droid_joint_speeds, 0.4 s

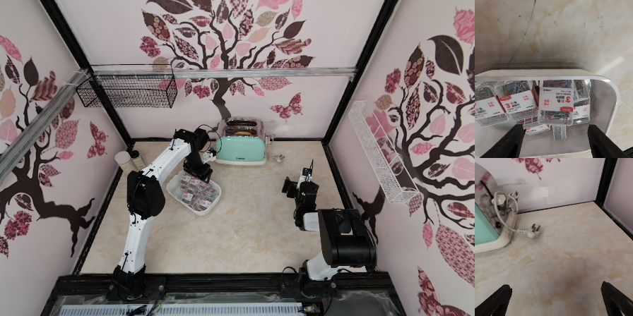R joints -1 89 22 46 6 8, 391 -327 111, 93 -12 -35, -16 -98 -8, 93. L joints -23 135 130 -85 6 12, 405 104 120, -4 -9 -99, -58 -81 10, 64. Camera -129 -60 899, 64 0 -77, -1 -100 -1

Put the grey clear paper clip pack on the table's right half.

[0.00, 0.00, 0.00, 0.00, 0.00, 0.00, 0.00, 0.00, 0.00, 0.00, -0.01, 0.00, 0.00, 0.33]
